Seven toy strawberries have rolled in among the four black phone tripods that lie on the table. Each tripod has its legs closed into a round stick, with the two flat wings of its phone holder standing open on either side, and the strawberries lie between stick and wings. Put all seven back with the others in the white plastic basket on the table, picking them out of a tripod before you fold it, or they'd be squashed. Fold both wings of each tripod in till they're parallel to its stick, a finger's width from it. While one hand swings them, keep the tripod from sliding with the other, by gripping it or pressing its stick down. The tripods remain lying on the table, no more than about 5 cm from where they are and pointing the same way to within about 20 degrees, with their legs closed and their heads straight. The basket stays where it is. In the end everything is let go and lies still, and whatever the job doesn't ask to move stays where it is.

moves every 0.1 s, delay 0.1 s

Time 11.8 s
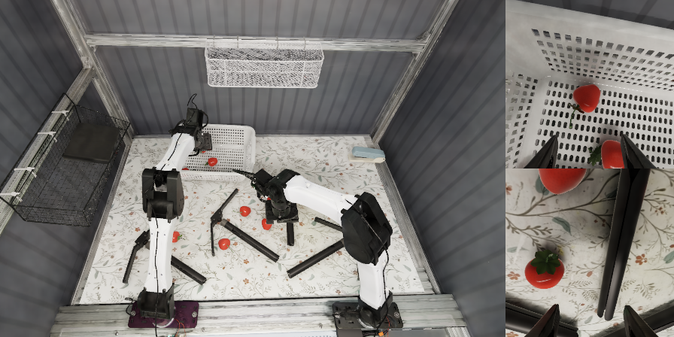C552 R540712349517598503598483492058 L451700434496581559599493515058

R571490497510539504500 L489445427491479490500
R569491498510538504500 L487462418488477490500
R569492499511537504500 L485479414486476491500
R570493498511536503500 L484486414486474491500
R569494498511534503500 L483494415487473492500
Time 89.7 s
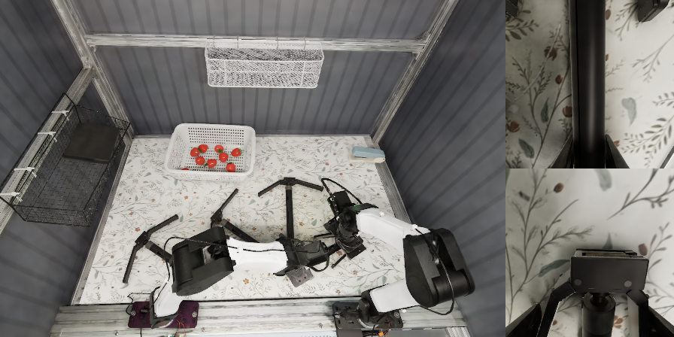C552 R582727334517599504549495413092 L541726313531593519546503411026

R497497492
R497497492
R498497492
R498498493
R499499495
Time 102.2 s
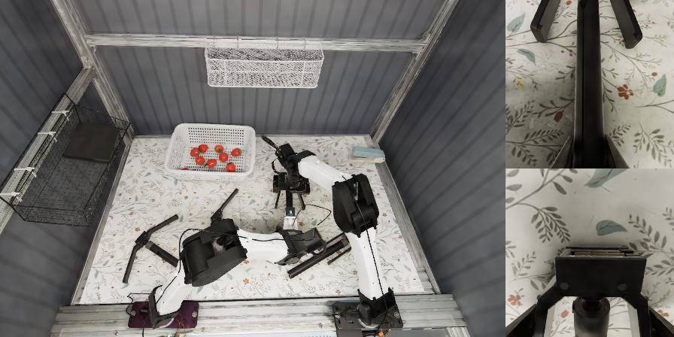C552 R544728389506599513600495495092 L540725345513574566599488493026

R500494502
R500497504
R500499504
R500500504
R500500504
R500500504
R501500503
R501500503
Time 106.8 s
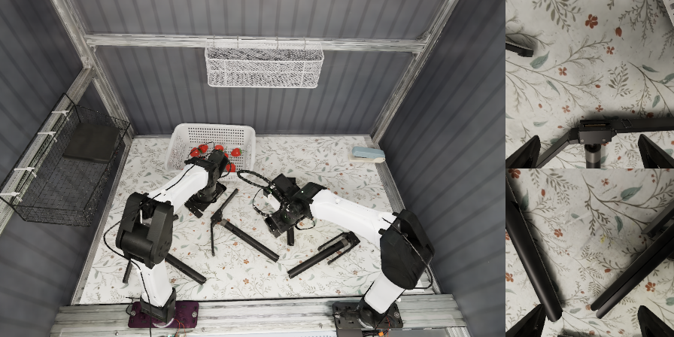C552 R530708346487597518578499562084 L463708368481597513560501580091

R478511456509478505500 L505501500
R485511468507484504500 L505501500
R491510475505488503500 L505502500
R494504488504493503500 L504502500
R496501496504497503500 L503502499
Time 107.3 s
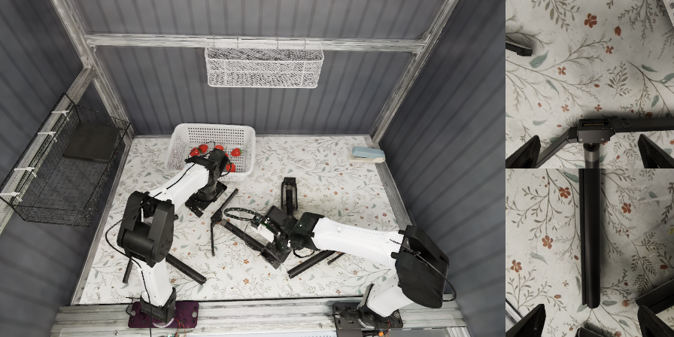C552 R523713329479596517559498580084 L464708369481598512560502580091

R497499501504499502500 L502501499
R498500501503500502500
R500500501503500502500
R500500501503500502500
hold
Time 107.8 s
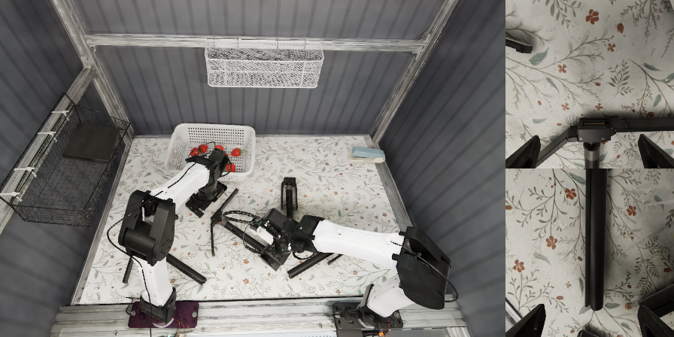C552 R523713329478596519558498581084 L464709368482598510559503581091

hold
hold
hold
hold
hold
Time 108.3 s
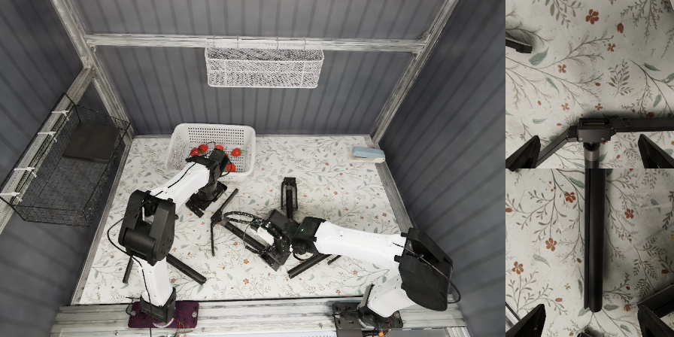C552 R522713329476595521558497581084 L464709368482598510559503581091

hold
R495510504501499501466 L502511505502500499500
R491519509502499503466 L504522510504500499500
R491528509502499502482 L502531509504500499500
R493534508 L500536504
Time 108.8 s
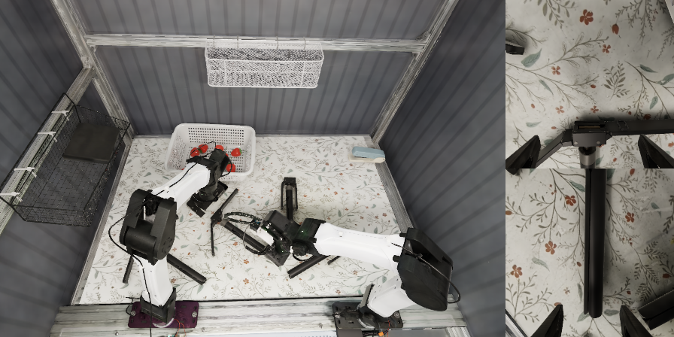C552 R521716330474594523557496582051 L465713370482598512559501581091

R495533506499500499500 L498532501501500500500
R497529505 L498526502501500500500
R498523504499501499500 L498520500500500500500
R500520502498500498500 L497517497
R501515502 L496512496
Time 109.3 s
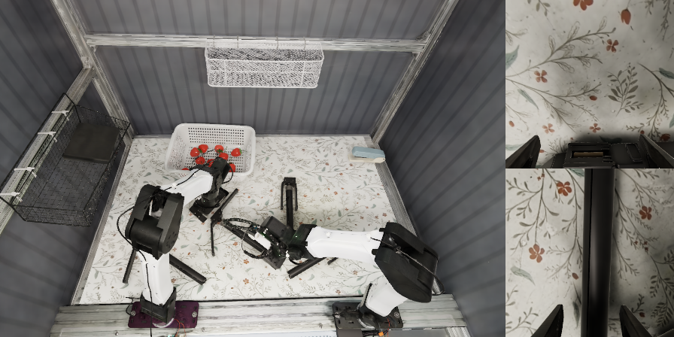C552 R520725330475594522557496582051 L465722370482598511559501581091

R501511501 L496508497
R502509501 L497506498
R502509501 L497505498
R502509501 L497506497
R503509501 L497506497
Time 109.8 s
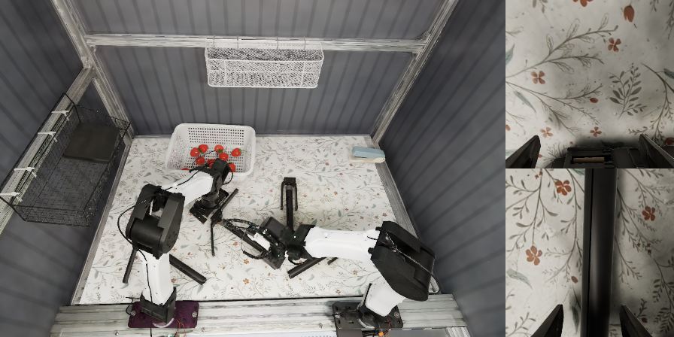C552 R520726331475594522557496582051 L465722370483598512559501581091

R502508501 L497505497
R501504501 L497503498
L498501499
hold
hold
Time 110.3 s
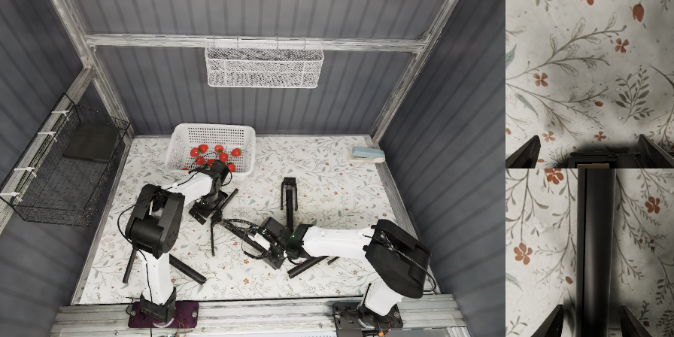C552 R521728331477595521557496582051 L464724369482598511559501581091

hold
R499499500500500501466
R499499500500500501466
R499499500500500500482
R499499500500500500491
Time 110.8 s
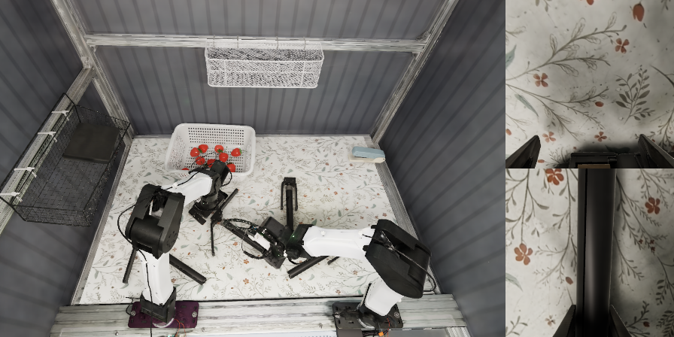C552 R521728331477595521557496582027 L464724369482598511559502581091

R499500500500500500491 L508500494499498501500
R499500500500500500491 L516500489500497501500
L522500483500497501500
L526499479
L526498477
L526497475
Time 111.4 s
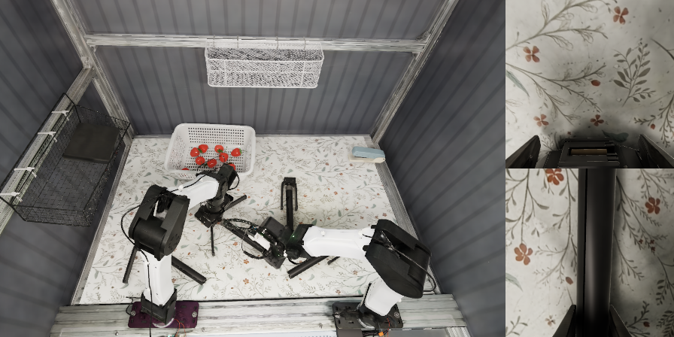C552 R521728331477595521557496582027 L470725366481597512558501581091

L526496474498497500500
L529496473498498499500
L527496476498499498500
L523495479498500498500
L514495486
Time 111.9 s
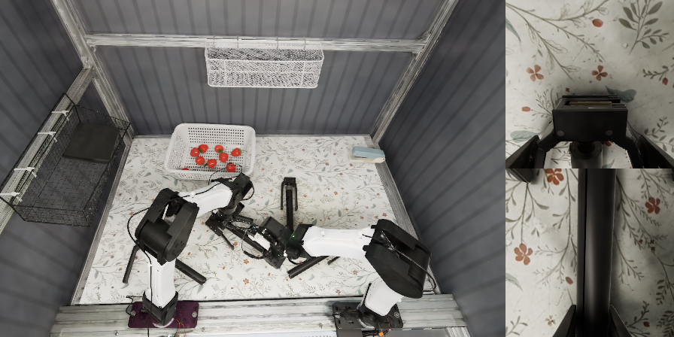C552 R521728331477595521557496582027 L480725358480597512560502580091

L508494490
L504494493
L503494494
L503494494
L503494494
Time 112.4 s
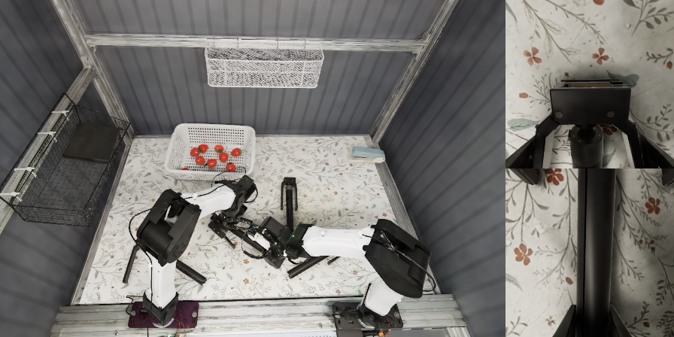C552 R521728331477595521557496582027 L481725357480597511559503581091

L503494495
L503494497
L502495499
L501497501
L500498502
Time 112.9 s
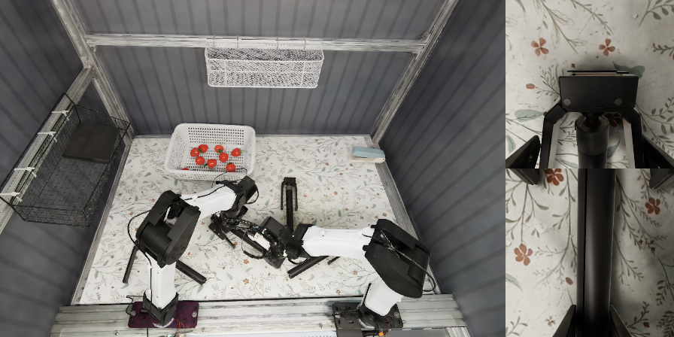C552 R521728331477595521557496582027 L482724355481598510559503581091

L500499503
L500499503
L500499503
L500499502
L500499502
L500499502
L500499502
L500500502
L500500502
L500500502
L501500502
L501500502
hold
L500500502
L501500503501500500495
L502500504501500500495
L501500503501500500494
L500501502500500500494
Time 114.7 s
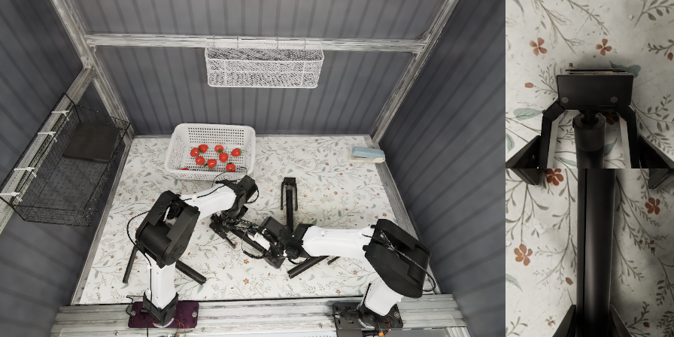C552 R521728331477595521557496582027 L483723356482598511559502581086

L500501501500500500494
L500501501500500500494
L500501500500500500494
L500501500500500501494
L500501500500500501494
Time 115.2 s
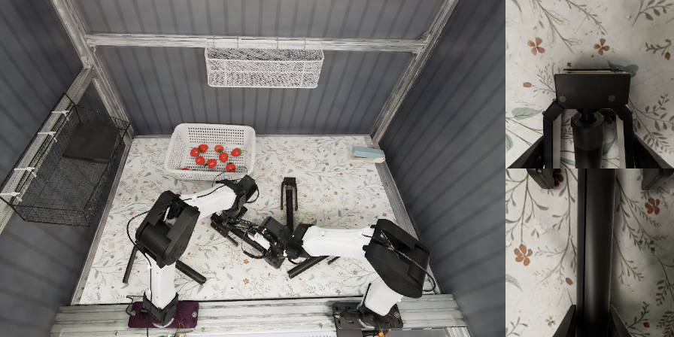C552 R521728331477595521557496582027 L483723356482598511559502581075

L499501500500500501494
L498501500500500501494
L499501500500500501494
L499501500499500501495
L499501500
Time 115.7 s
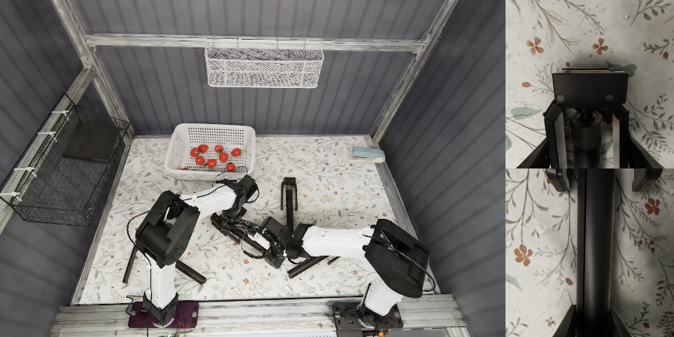C552 R521728331477595521557496582027 L483723356482598511559502581065

L499501500
L499502499
L499503499
L499503499
L499503499
L500502498
